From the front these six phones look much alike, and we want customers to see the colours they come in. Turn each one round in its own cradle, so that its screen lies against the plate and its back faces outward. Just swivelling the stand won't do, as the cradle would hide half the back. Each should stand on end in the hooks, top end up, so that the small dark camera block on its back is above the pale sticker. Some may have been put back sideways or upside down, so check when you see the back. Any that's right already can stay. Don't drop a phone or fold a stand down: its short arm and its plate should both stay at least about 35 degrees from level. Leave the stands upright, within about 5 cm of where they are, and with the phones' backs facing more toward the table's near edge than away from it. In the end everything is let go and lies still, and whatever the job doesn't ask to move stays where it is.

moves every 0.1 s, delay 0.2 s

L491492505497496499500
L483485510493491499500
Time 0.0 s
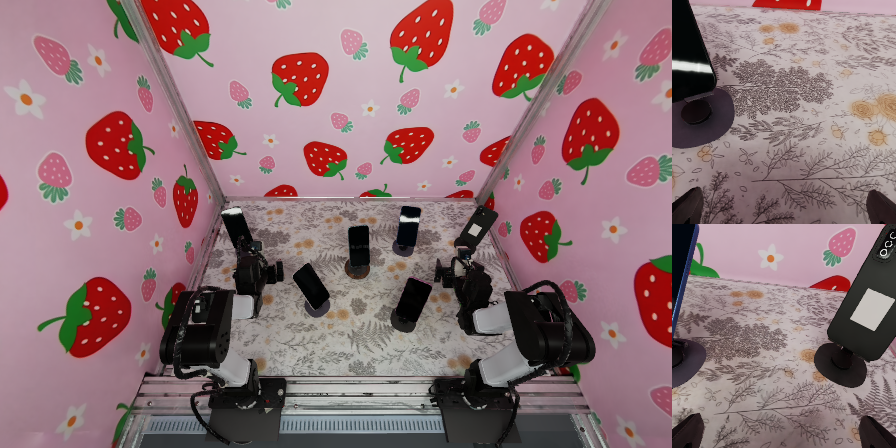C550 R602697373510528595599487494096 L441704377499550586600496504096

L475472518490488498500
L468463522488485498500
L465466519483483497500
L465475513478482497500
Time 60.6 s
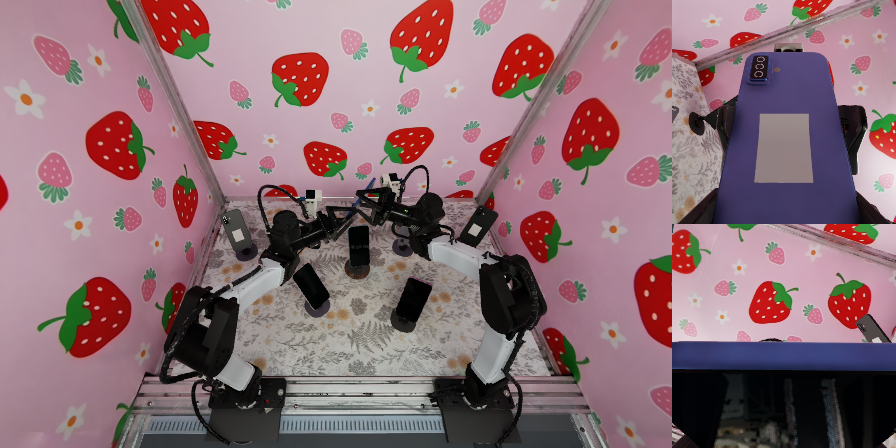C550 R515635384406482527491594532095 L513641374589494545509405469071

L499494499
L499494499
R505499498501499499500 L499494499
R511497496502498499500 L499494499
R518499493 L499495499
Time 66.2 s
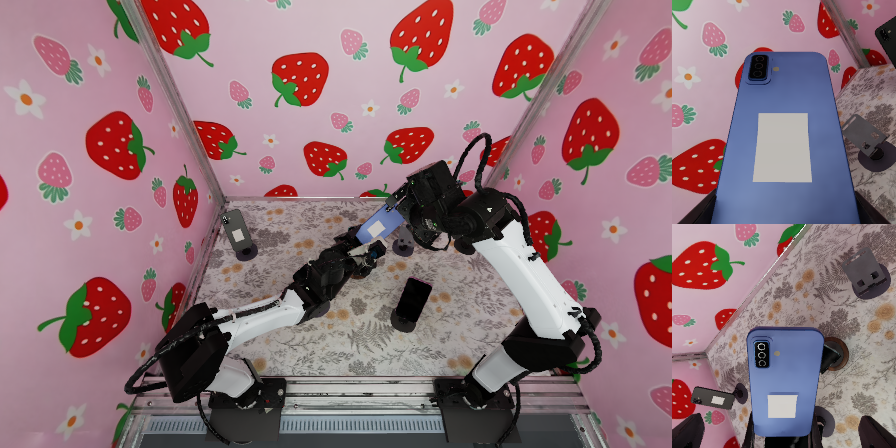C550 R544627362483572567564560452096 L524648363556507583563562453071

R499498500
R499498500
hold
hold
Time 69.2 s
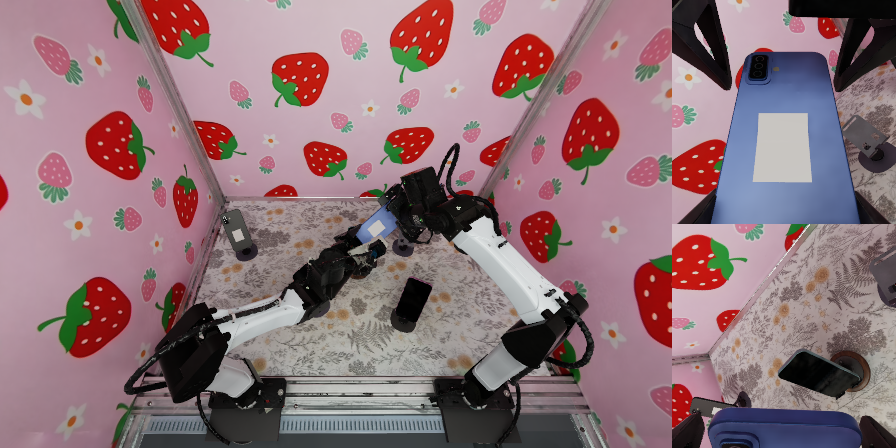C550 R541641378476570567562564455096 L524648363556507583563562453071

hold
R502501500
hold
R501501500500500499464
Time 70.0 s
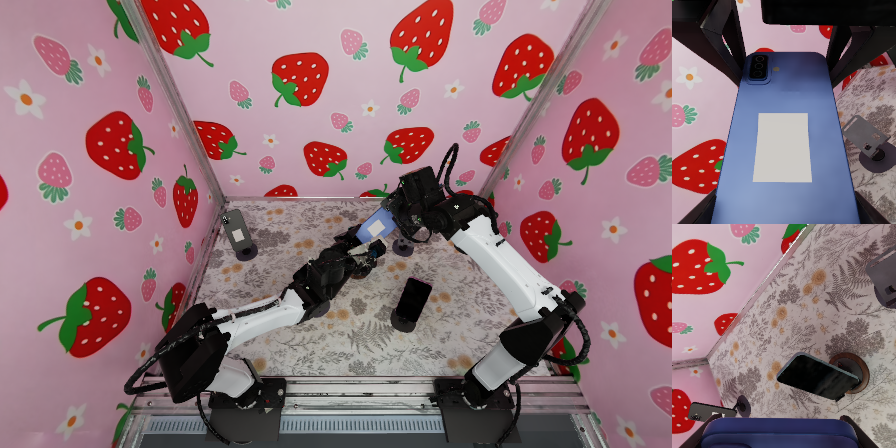C550 R541642378478570567562564454071 L523648363555506583563562453071

R499500500500500500490
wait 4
L500501500500500500525
L500501500500500500525
L500501500500500500517
R499495500 L500507500
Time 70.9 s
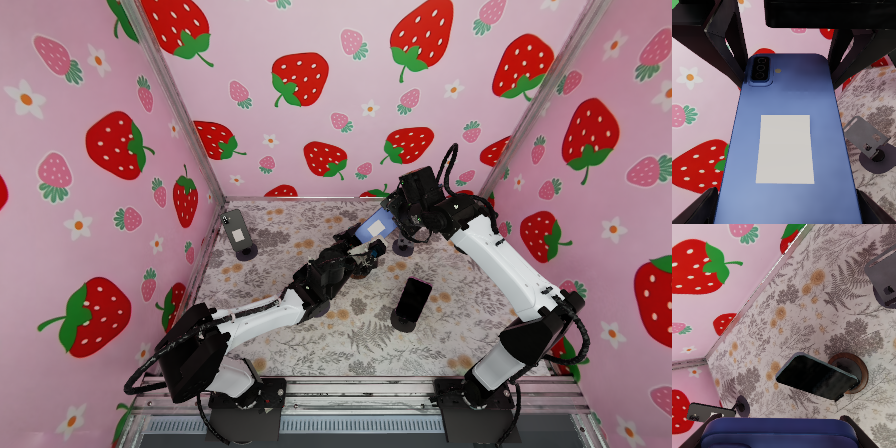C550 R541643378479572567562562453071 L523646363556505583564561454094

R499494500 L501510500498500502500
R499494500 L501510500498500502500
R499494500 L498508497
R500494500 L495507494
R499494500 L492508489498500503500
R499494500 L490512485497500504500
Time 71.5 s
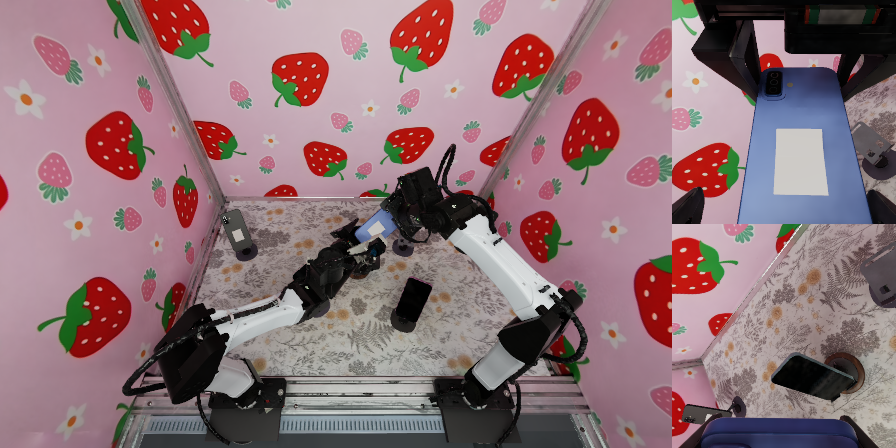C550 R541643378479572566562562452071 L523645363556503583565561454094

R506497503500497497490 L487513480497500504500
R513499506499495492490 L485515477496500504500
R520507512498492486490 L481516472496499504500
R525521518495489480490 L478516468496499505500
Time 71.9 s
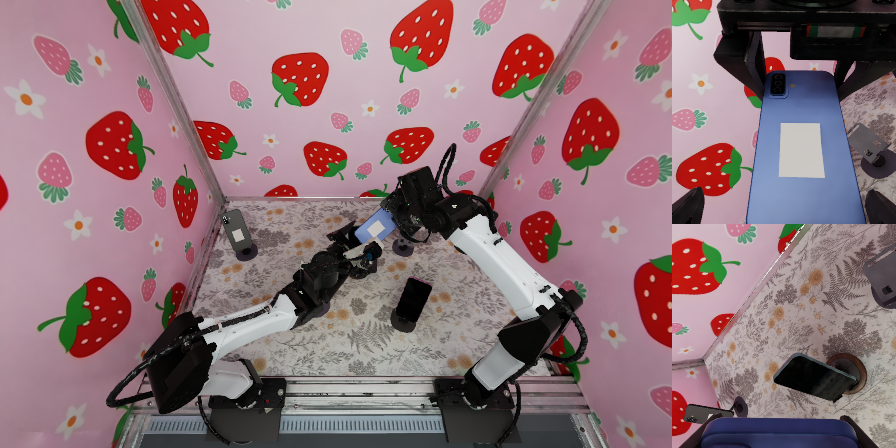C550 R542641379479571568563563455071 L520643357556502582565561454094

R528537522492488474490 L478517467496499505500
R529543524490486471490 L478517469496498505500
R521533515491489478490 L485520481496498505500
R523529515493489478490 L489522487496498506500
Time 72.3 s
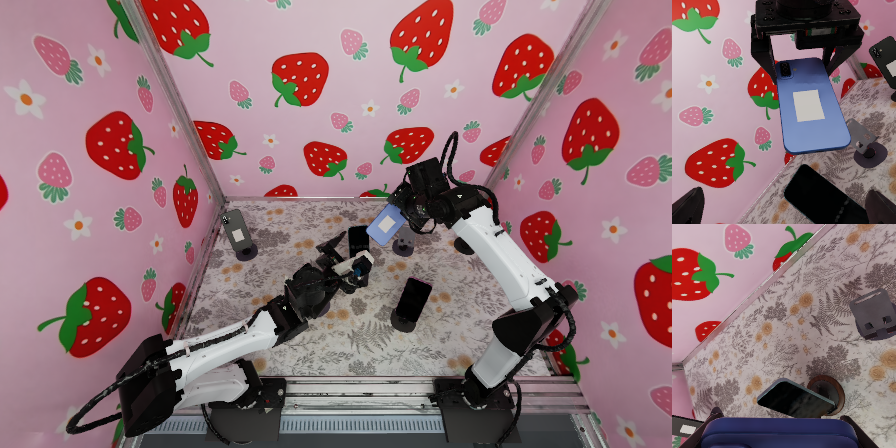C550 R550645386487575565577549459071 L513641346557500582566560454094

R527527516493488477490 L492523491496498506500
R523523513494491481490 L495523492495499506500
R524528515493491480490 L496520496496499506500
R522529512492491480490 L498520499496499506500
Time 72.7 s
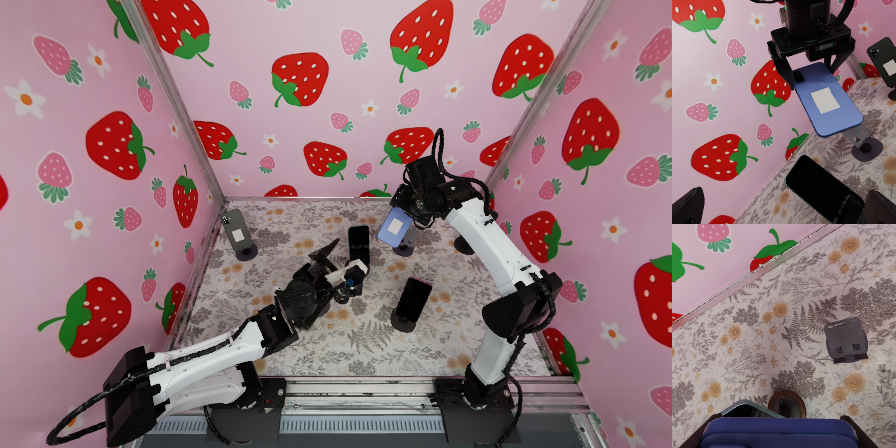C550 R556650392495578562588533465071 L510641342557500582566560454094

R521527512493491481490 L499521500496499506500
R518523509493493485490 L499520500496499505500
R517521506494494487490 L499519500496499505500
R515519506494495488490 L500517500497499505500
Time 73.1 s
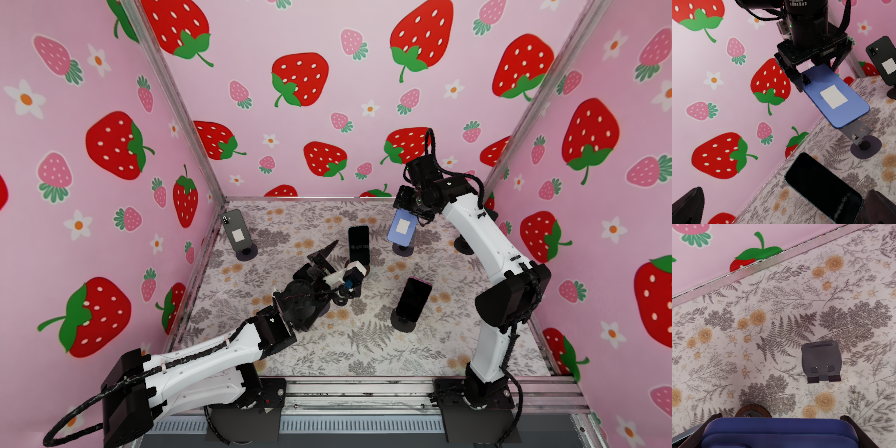C550 R561655396501581559594519472071 L510642342556502583565560454094

R515519506494495488490 L500511499498500503500
R514520507494496489490 L501507500
R514520505494497490490 L501503500
R512518503494498492490
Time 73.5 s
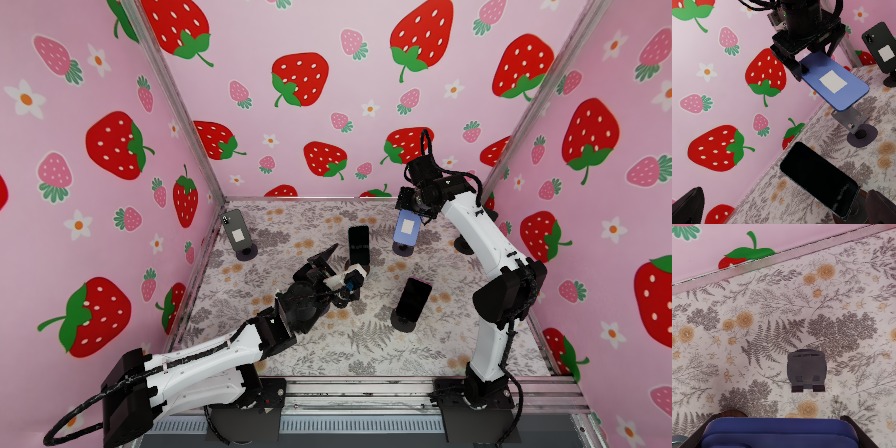C550 R563657398505581558596511476071 L509646342556506583563561453094

R511517503494498493490
R510517504494497493490
R511518504494497492490
R510518502494498493490
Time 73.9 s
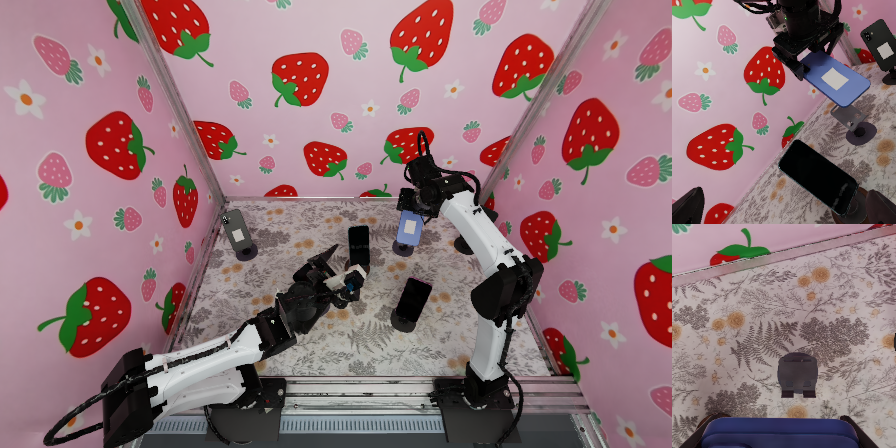C550 R565658399507581558597507479071 L509646342556506583563561453094

R509516500495499494490
R507514499495500496490
R507513499495500496490
R507513499495500496490
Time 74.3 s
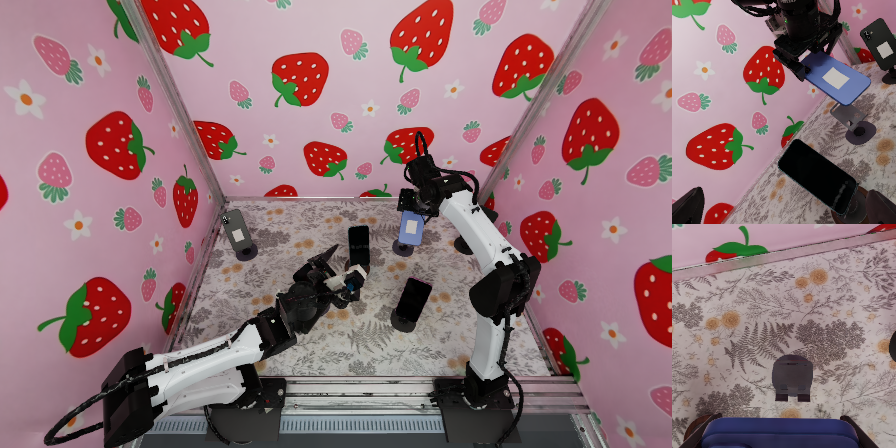C550 R565659400508582557598504480071 L510646342556506583563561453094

R507513499495500497490
R507513499496501497490
R505509498496501498490
R502506497
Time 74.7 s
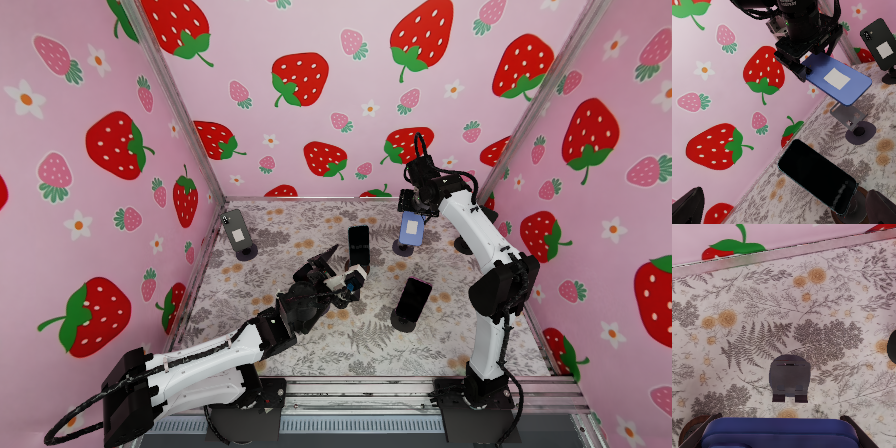C550 R567661401509583556598502480071 L510646342556506583563561453094

R501504497
hold
hold
hold
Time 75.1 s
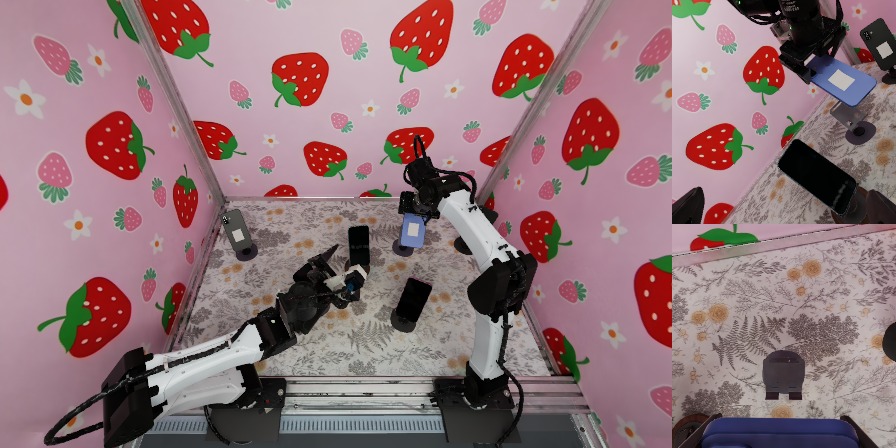C550 R567663400511584553598500480071 L510646342556506583563561453094

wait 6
R500505507502500500490
R501512514504500500490
R502518521506500499490
R505523526506500499490
R505523529507500498490
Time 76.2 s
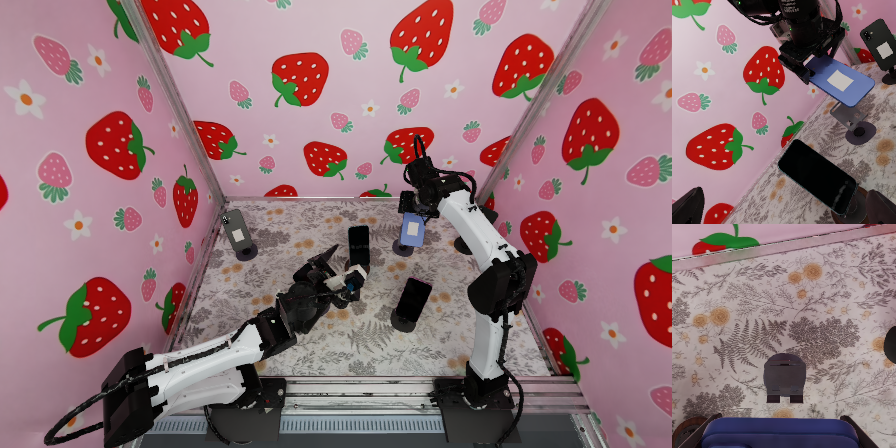C550 R568664402511583555598501480071 L510646342556506583563561453094

R505523533508499498490
R505524533508499498490
R505524533508499498490
R505523532509499499490
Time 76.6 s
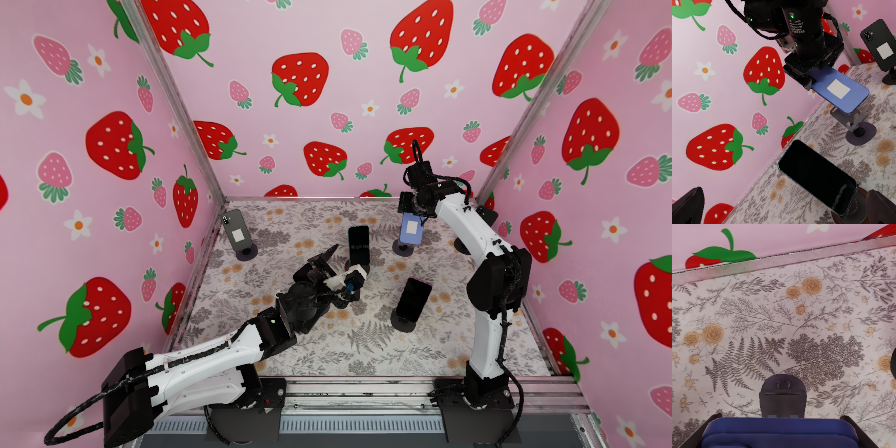C550 R570670409512580559598501480071 L510646342556506583563561453094

R504522531509499499490
R503523528508499499490
R502522525507499499490
R501518517505499499490
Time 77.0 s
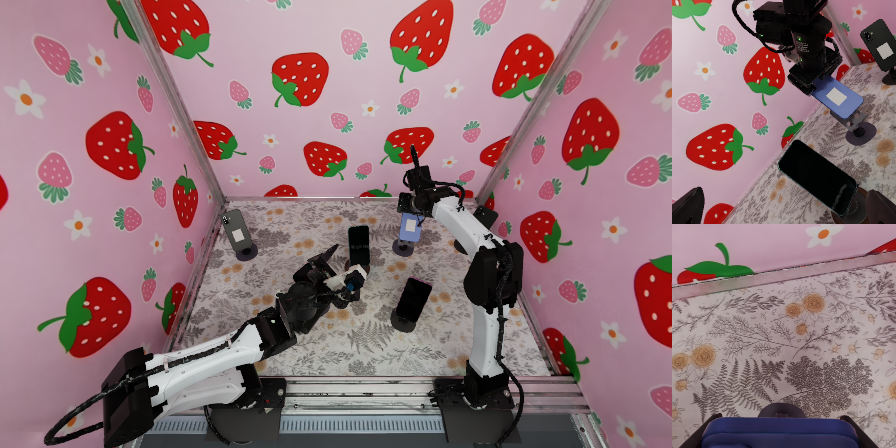C550 R572677417513576564598501480071 L510646342556506583563561453094

R501517511504500499490
R501516508503500500490
R500516506
R499515503
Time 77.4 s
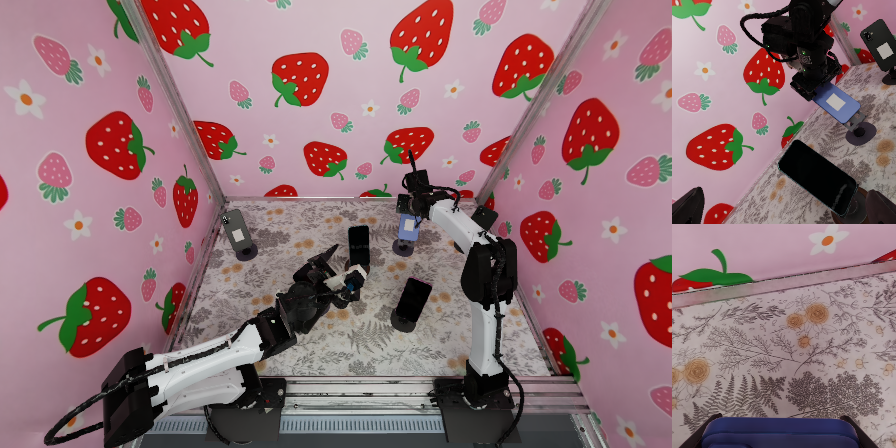C550 R572682421513574566598500480071 L510646342556506583563561453094

R498514500503500500490
R499511499
R497508498503500500490
R495500498504500501490
